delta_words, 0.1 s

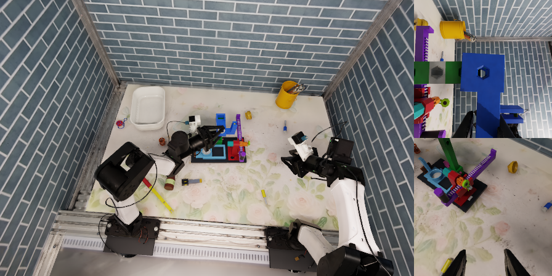R 323 727 352, -45 67 59, 79 1 61, 43. L 71 713 456, 86 -5 51, -5 -100 -1, 24. Camera 911, 2 86 51, 100 -2 0

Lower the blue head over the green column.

R right 0 tipaway 0 L up 1 away 1 tipaway 1 tipright 1 close 1
